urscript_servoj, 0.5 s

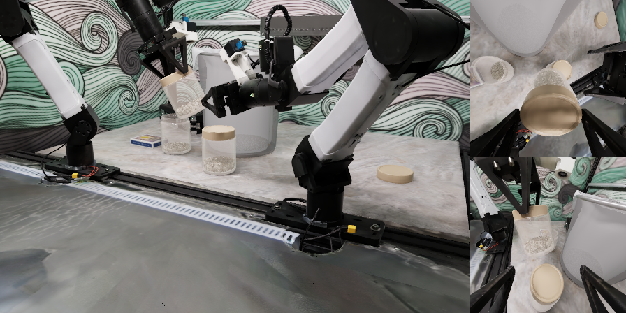R joints 55 51 16 25 -14 -11, 149 -16 191, 35 92 -17, 93 -32 16, 94. L joints -48 63 73 -74 6 -29, 144 117 239, 22 -39 -89, -39 -88 29, 87. Camera -626 -463 324, 84 45 -30, 47 -88 0
servoj([0.9622, 0.8958, 0.2777, 0.4412, -0.2473, -0.1893]) # right
rq_move(0) # right
servoj([-0.8365, 1.0960, 1.2699, -1.2912, 0.0991, -0.5015]) # left
rq_move(18) # left

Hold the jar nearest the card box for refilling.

servoj([1.1284, 1.1750, 0.2717, 0.8950, -0.0970, -0.3672]) # right
servoj([-0.8461, 1.0821, 1.2668, -1.2649, 0.0942, -0.5099]) # left
rq_move(128) # left
